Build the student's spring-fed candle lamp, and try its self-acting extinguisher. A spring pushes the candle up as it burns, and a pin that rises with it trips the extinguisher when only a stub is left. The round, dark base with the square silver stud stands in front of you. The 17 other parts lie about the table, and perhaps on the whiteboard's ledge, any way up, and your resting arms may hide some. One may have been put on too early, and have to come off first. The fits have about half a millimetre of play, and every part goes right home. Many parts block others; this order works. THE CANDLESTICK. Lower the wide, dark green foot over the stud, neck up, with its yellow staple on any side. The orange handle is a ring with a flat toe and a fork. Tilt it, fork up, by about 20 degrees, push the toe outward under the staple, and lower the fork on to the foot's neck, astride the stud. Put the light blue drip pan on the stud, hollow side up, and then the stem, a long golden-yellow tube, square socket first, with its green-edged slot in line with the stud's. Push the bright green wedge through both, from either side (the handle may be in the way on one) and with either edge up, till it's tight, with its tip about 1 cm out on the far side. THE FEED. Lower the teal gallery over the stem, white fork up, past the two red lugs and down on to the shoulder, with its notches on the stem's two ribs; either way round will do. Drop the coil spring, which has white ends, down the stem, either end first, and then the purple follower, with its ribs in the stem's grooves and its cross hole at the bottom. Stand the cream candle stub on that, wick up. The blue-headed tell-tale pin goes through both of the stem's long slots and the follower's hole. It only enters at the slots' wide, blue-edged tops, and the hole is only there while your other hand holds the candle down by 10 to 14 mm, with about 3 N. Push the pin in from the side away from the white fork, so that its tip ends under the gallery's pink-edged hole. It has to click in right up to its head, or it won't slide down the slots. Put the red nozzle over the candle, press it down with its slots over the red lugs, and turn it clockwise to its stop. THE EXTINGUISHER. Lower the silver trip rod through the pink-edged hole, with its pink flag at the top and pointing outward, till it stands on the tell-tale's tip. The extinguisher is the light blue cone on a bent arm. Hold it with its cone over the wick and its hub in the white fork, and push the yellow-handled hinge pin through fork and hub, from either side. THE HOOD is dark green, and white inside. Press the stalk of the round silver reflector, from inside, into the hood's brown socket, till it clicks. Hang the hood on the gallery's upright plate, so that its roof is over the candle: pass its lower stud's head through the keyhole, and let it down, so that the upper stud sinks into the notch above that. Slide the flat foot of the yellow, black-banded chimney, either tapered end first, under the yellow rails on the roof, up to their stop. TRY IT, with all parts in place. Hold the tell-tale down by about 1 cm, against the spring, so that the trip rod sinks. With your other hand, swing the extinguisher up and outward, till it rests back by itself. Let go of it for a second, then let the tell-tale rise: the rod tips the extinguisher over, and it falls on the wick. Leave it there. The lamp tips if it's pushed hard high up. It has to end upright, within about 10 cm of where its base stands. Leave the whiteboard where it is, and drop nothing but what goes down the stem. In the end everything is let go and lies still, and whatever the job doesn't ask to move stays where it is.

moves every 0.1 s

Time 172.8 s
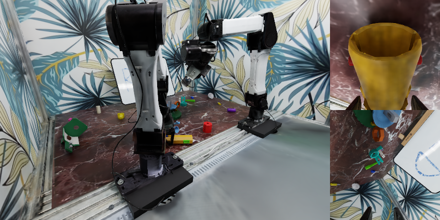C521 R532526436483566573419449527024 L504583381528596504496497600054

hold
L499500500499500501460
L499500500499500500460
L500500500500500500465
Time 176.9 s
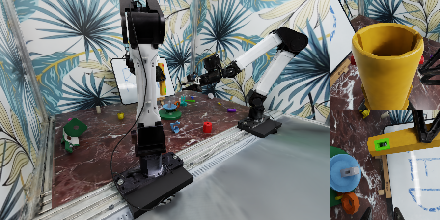C521 R522543451413539531479415548024 L500531450563536569577481440034

L538492503527515508490
L526487501522511505490
L514482503519508504490
L508481503516506503490
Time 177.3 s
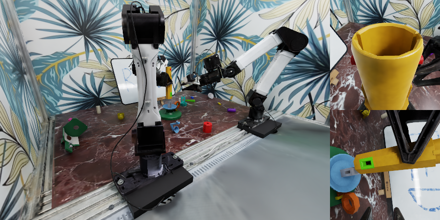C521 R522543451413539531479415548024 L507534450567532568573491432034

L505483504515505502490
L505486503514505502490
L505492502512505501490
L505496502511505501490
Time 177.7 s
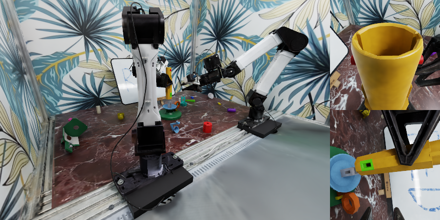C521 R522543451413539531479415548024 L507536450567530568573493432034

L505496501510505501490
L505496501510505501490
L505492501510505501490
L505491500510505501490
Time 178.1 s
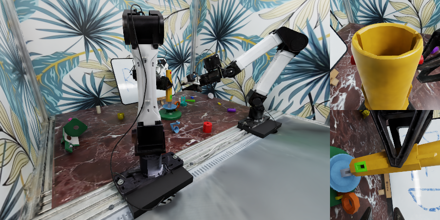C521 R522543451413539531479415548024 L507539450567530568573493432034

L505491500509505501490
L505491500508504501490
L505491500508504501490
L504491500508504501490
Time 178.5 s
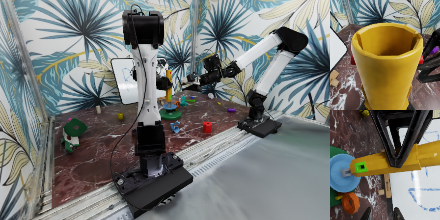C521 R522543451413539531479415548024 L507539450567529568573494431034

L504491500508504501490
L504491500507504501490
L504491500507504501490
L503491500506503501490
